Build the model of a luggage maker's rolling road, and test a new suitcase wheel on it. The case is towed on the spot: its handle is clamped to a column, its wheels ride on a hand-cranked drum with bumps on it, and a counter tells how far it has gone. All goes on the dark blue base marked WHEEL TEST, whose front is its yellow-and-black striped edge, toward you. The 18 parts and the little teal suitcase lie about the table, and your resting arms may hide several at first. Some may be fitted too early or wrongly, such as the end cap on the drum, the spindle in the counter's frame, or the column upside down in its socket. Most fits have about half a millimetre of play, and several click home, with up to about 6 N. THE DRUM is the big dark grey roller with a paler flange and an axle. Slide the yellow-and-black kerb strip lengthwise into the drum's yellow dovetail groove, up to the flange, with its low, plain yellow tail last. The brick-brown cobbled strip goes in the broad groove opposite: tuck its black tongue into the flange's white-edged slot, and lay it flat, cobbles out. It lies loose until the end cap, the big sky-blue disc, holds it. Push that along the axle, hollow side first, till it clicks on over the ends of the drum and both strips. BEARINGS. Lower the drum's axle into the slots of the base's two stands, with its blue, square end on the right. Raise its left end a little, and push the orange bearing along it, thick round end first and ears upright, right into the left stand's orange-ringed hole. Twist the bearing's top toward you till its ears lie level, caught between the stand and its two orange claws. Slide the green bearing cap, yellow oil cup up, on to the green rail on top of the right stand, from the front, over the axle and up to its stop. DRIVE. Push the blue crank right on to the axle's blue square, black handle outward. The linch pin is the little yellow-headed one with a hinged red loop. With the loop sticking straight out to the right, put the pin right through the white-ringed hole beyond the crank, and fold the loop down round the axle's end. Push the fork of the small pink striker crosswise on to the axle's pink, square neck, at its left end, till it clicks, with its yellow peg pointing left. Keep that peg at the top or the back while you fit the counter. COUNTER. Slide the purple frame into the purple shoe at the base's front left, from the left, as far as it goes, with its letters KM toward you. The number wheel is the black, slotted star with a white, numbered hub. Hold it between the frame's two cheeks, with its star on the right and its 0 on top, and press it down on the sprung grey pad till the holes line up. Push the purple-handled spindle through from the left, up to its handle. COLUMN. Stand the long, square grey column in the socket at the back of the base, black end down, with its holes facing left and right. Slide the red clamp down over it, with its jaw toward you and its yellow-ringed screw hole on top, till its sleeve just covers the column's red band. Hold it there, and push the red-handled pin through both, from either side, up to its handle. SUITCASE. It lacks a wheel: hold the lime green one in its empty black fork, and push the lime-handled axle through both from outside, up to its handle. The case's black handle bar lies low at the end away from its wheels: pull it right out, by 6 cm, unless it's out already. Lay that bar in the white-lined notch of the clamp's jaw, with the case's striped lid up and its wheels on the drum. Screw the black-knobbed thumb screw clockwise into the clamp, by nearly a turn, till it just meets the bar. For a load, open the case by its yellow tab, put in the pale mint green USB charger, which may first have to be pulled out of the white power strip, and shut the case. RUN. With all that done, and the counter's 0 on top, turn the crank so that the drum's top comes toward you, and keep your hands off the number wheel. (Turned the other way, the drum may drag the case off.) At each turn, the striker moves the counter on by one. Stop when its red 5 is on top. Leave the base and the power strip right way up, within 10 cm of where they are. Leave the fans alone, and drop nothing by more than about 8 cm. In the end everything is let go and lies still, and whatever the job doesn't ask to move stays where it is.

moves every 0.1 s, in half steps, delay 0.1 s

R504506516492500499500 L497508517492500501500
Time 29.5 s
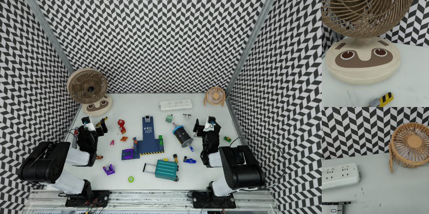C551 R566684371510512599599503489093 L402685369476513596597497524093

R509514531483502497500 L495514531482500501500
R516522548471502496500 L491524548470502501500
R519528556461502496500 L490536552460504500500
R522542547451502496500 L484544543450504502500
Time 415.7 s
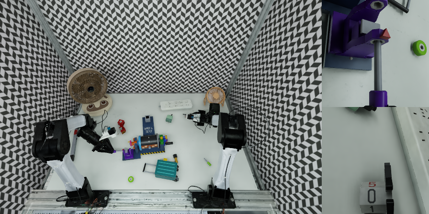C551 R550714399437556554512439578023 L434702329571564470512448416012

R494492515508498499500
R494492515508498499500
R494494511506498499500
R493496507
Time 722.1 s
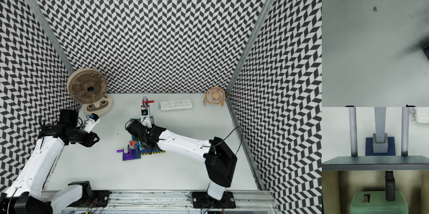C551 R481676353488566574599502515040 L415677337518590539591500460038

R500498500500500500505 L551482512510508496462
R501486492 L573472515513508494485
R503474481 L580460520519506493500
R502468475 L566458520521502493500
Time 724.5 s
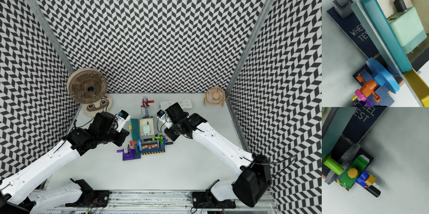C551 R513675346473588538565488575033 L460666339543574552583491445000

R494536489500434516500
R493540491505434519500
R489538496510434523500
R488544498514436524500
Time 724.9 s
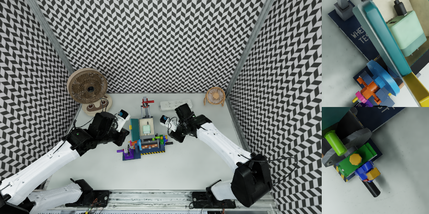C551 R516682346460587528544491590033 L460666339543573553583491445000

R488548498516438526500
R490548500519440529500
R492546499523442531500
R493542497527444532500
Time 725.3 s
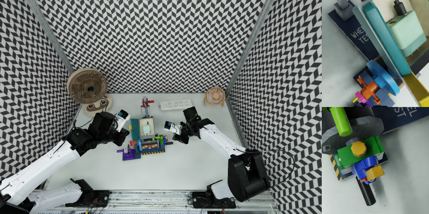C551 R518692348446582522521488597033 L460666339543573553583491445000

R493540495530446534500
R496536490534450535500
R496530488534454533500
R492516485527464528500
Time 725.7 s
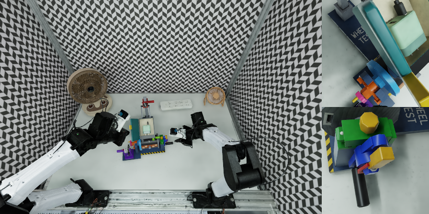C551 R522701349433572519503477597033 L460666339543573553583491445000

R490508485526468526500
R493506483524472525500
R497510478520476523500
R496510476513478520500
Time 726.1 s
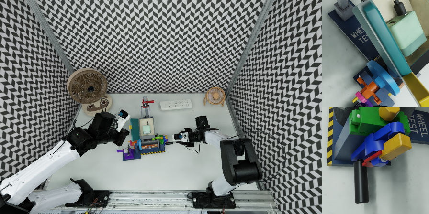C551 R523704349425563520493463593033 L460666339543573553583491445000

R493502479509482517500
R493502479509484517500
R496506474507486517500
R499510470507486519500
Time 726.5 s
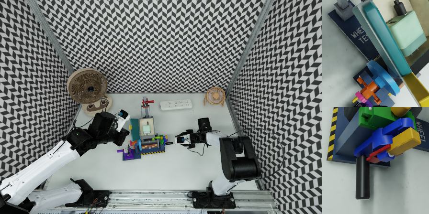C551 R524705349421558520489454588033 L460666339543573553583491445000

R498508472505488517500
R494502475502490516500
R490496477498490512500
R489496479496492511500
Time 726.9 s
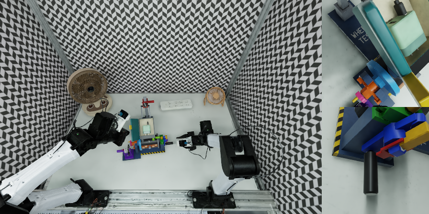C551 R525707348418554521488448585033 L460666339543573553583491445000

R491498479491494509500
R491498479489496510500
R493500481491496507500
R495502483491498505500
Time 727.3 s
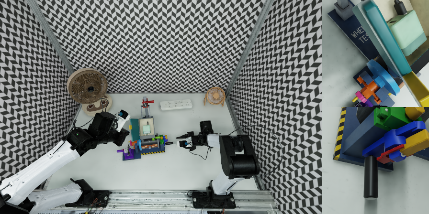C551 R524706347416551520487447584033 L460666339543573553583491445000

R498504486492500503500
R498504490
R499502496
hold
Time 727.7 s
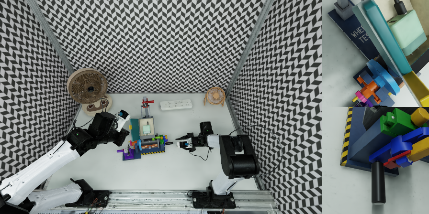C551 R524706345415550517488450585033 L460666339543573553583491445000

hold
hold
L516492498
L531484493
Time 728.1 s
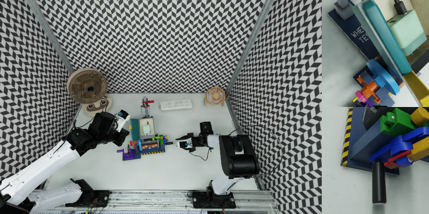C551 R524706345415550517488450586033 L460666339543573552583491445000

L551474492
L560464497
L568470508502494498500
L571480515502492498500
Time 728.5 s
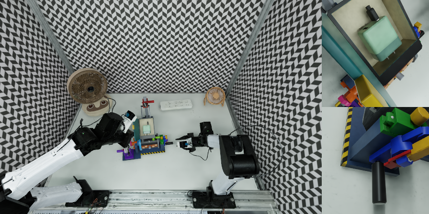C551 R524706345415550517488451586033 L469663336544574550581491442000

L571496525502492498500
L570504534503492495500
L565512540505492493500
L557512544507492491500
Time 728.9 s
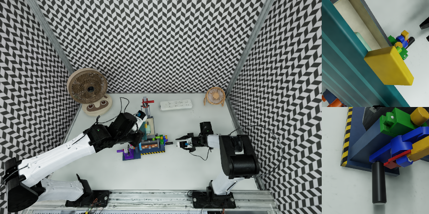C551 R524706345415550517488451586033 L479666337542576549581492442000

L545504540507494491500
L535500541507494491500
L529500540507496491500
L524500539509496491500
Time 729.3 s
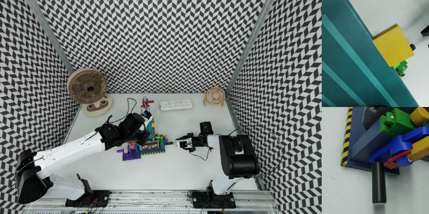C551 R524706345415550517488451586033 L484670341542576549582492444000

L521496533507496493500
L517498530507496493500
L513504528505496495500
L513506528505496495500
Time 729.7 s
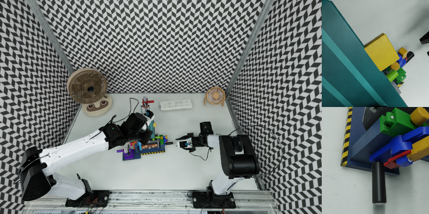C551 R524706345415550517488451586033 L487671343543575551582491443000

L508506527
L504510526
L500514526
L499514522
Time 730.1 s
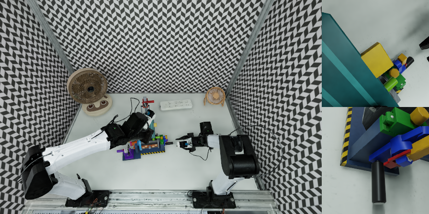C551 R524706345415550517488451586033 L488672345544574552582491444000

L499514518
L500510516
L500508514
L500508514
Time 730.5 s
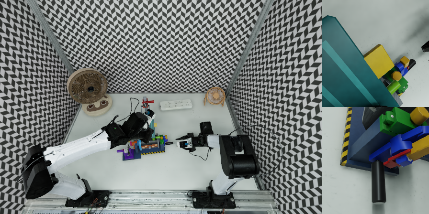C551 R524706345415550517488450586033 L488672346544573552583490444000

L500508514
L500508510
L501506506
hold
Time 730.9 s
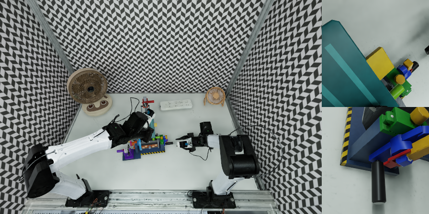C551 R524706345415550517488450586033 L488673347543573553583491445000

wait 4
L500502498
L492488487
L484476476
L457468468498502502500
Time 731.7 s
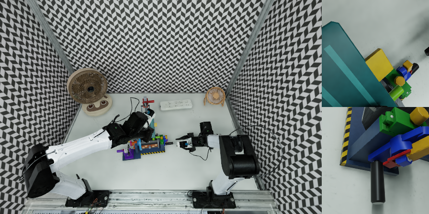C551 R524706345415550518488450586033 L488673347544573553583491445000

L429460460
L428460465500504500500
L423472463502506500500
L423490461502508502500
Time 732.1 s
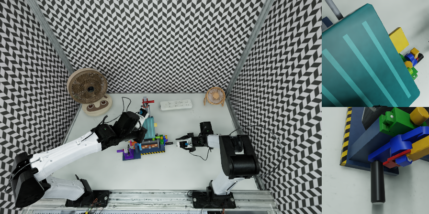C551 R524706345415550518488450586033 L479669344543572554583491445000

L418502454501510504500
L420500452502510502500
L423500449504512499500
L427506447504514499500
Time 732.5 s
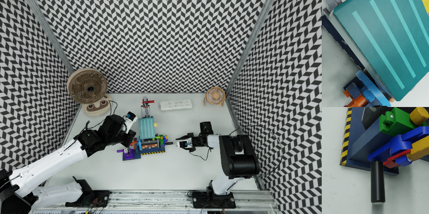C551 R524706345415550518488450586033 L466670339543572554582492444000

L431514444506514499500
L436520441506514501500
L442526438506516501500
L448532439508516501500
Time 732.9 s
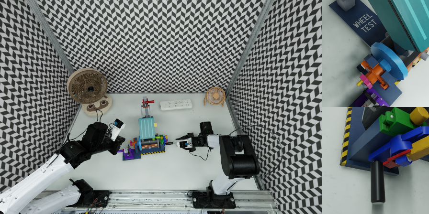C551 R524706345415550518488450586033 L453673332545570556581494441000

L457536442508516499500
L467536446506516499500
L476526453506514499500
L491512467504512499500
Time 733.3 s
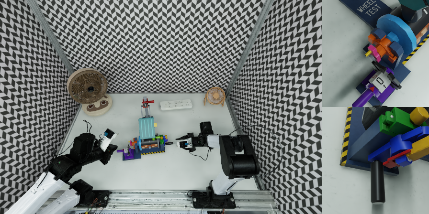C551 R524706345415550518488450586033 L444679325547566558579497439000

L493514471502512500500
L494514475504510499500
L492516475504508499500
L496512476504508497500
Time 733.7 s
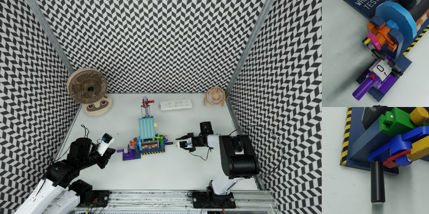C551 R524706345415550518488450586033 L442682322549565558577499436000

L497510480504508497500
L497510480502506498500
L499508480504506497500
L499508480504506497500
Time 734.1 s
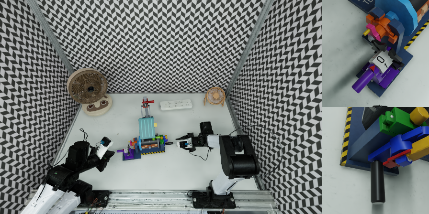C551 R524706345415550518488450586033 L441685320549564558576500435000

L500504484502506498500
L502500488
L504496489
L504496489
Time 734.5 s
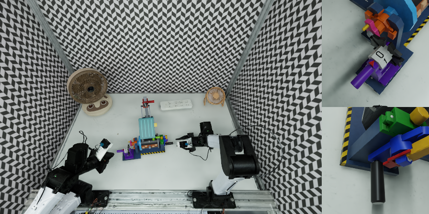C551 R524706345415550518488450586033 L440686319550564559576501435000

L504496489
L505496491
L503494493
L503494495
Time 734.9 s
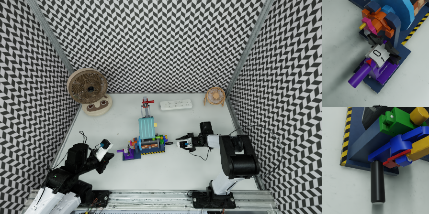C551 R524706345415550518488450586033 L440686318551564558575500434000

L502494498
L502494500
L500494500
L500494502
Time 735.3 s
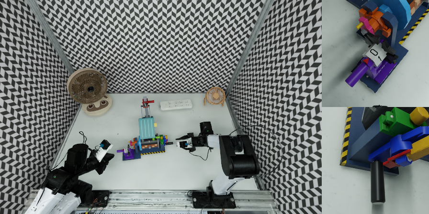C551 R524706345415550518488450586033 L441686318552564557574500433000

L500494502
L500494502
L500494502
L500494502
L500496502
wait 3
R484508502
R472516502
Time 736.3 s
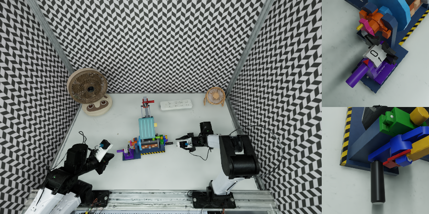C551 R524706345415550518488450586033 L441685318552564557574500433000

R466520503
R468524503
R475526508494504501500
R479526507494504499500
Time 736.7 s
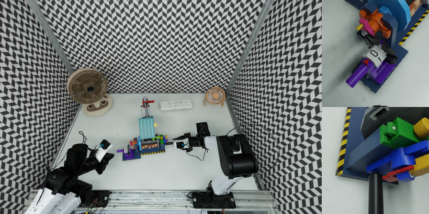C551 R519707346415549518487448584033 L441685318552564557574500433000

R483524507494504499500
R486522504494502499500
R486522502494502499500
R486524500492502499500
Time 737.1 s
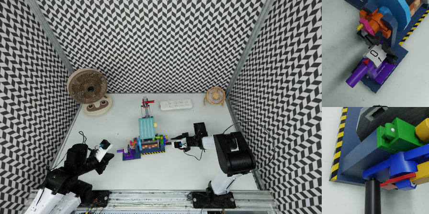C551 R516709347415549518488448584033 L441685318552564557574500433000

R484524500494502499500
R488522500494504499500
R494518499494504499500
R496516499494502499500
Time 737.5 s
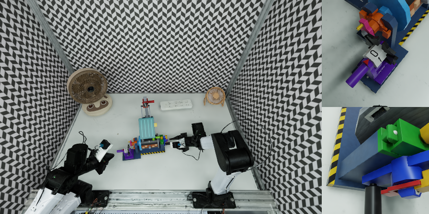C551 R515710347415549518488448584033 L441685318552564557574500433000

R498516498492502499500
R498516498492502499500
R498516498494502499500
R498512498
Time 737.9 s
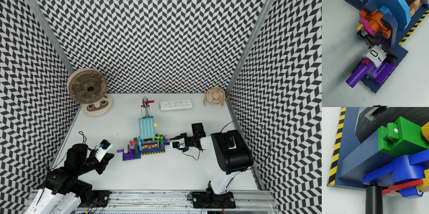C551 R515711347415550518488449585033 L441685318552564557574500433000

R498506498
hold
hold
R500504498
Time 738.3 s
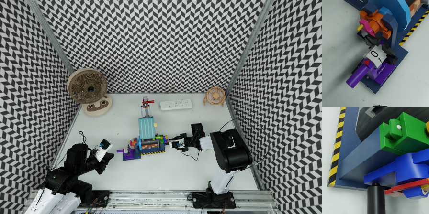C551 R514711347415550518488450586033 L441685318552563557574500433000

R500502498
hold
R500500498498500500472
R500500498498500500472
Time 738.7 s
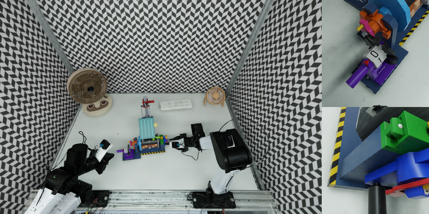C551 R514712347416550518488450586025 L441685318552563557574500433000

R500500498498500500489
R500500500500500502492
R500500500500500502492
R500500498500500500492
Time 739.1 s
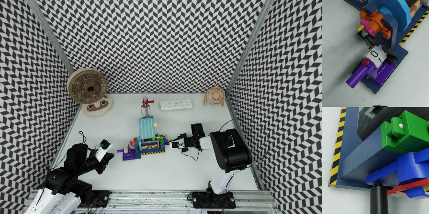C551 R514712347416550518489450586014 L441685318552563557574500433000

R501500504
R500500510
R497500523
R497500533
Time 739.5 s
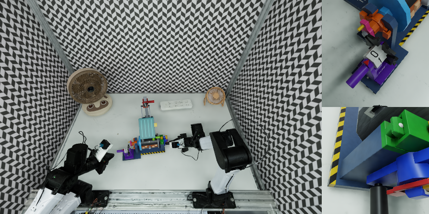C551 R514712348415550518489450586014 L441685318552563557574500433000

R497492543
R497486547
R497474547
R499464545
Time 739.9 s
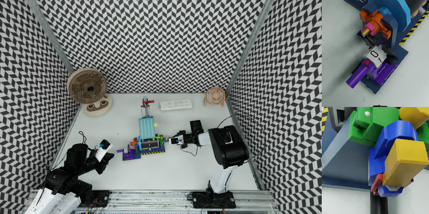C551 R513711353415550518489451586014 L441685318552563557574500433000

R499456535
R500450528
R501442518
R502430512508500501490
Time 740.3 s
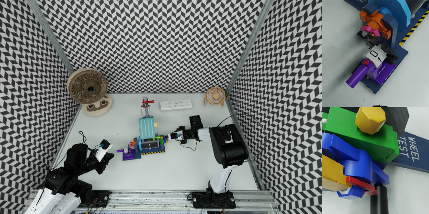C551 R513708357416552516488454588014 L441685318552563557574500433000

R504424501510500502490
R504424487509500503490
R506436471
R506448459
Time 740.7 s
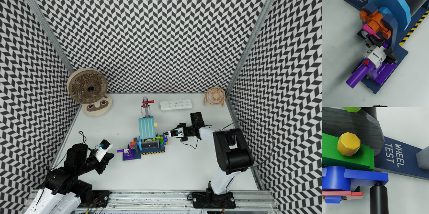C551 R513699357416551519489450586014 L441685318552563557574500433000

R506466450
R507478444
R507494444
R507506444
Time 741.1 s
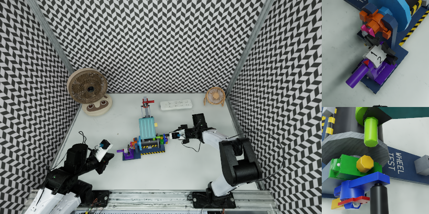C551 R514694351416550520489448585014 L441685318552563557574500433000

R506520450
R505530455
R505540467
R503546479
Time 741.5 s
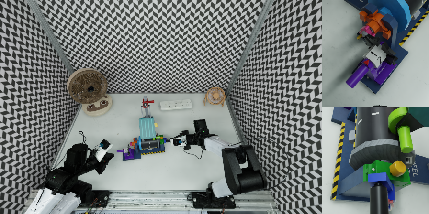C551 R515698342415550518489451586014 L441685318552563557574500433000

R502544498
R499544508
R499542518
R498538527
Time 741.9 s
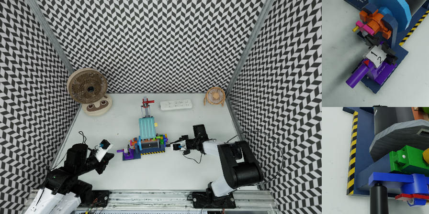C551 R515706341416551517489452587014 L441685318552563557574500433000

R496530537
R497524543
R496514551
R496506553
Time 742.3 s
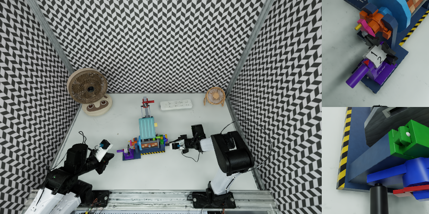C551 R514711346415550518489451586014 L441685318552563557574500433000

R496494555
R496486553
R497474547
R499464543
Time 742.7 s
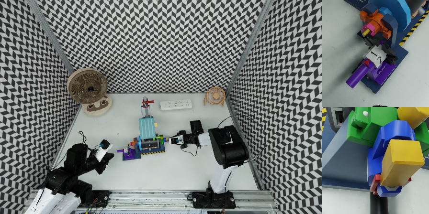C551 R513711353415550518490451586014 L441685318552563557574500433000

R499456535
R499450531
R501440520
R502428514508498501490
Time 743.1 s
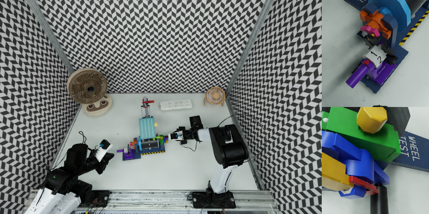C551 R513708357416551517489454588014 L441685318552563557574500433000

R502422502510498500490
R504422487509498503490
R506436471507498503490
R506450459
